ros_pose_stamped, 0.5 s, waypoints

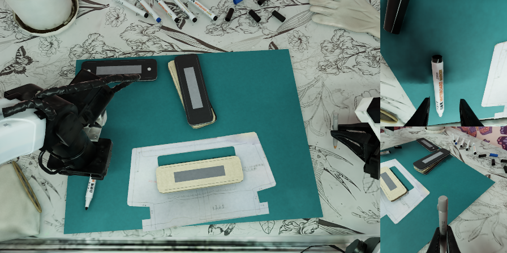R 248 -319 108, 56 68 -47, 77 -63 1, 8. L 226 149 42, -5 -4 -100, -18 -98 5, 37. Camera 23 -24 712, 39 -3 -92, -7 -100 0
right_pose: {position: {x: 0.2481, y: -0.3185, z: 0.1081}, orientation: {x: -0.774, y: -0.368, z: -0.466, w: 0.218}}
right_gripper: {position: 0.0076}
left_pose: {position: {x: 0.2261, y: 0.1486, z: 0.0420}, orientation: {x: 0.995, y: -0.092, z: -0.022, w: 0.022}}
left_gripper: {position: 0.0368}

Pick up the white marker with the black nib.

right_pose: {position: {x: 0.2483, y: -0.3187, z: 0.1083}, orientation: {x: -0.774, y: -0.368, z: -0.466, w: 0.218}}
right_gripper: {position: 0.0000}
left_pose: {position: {x: 0.2152, y: 0.1587, z: 0.0167}, orientation: {x: 0.994, y: -0.085, z: -0.069, w: -0.005}}
left_gripper: {position: 0.0365}
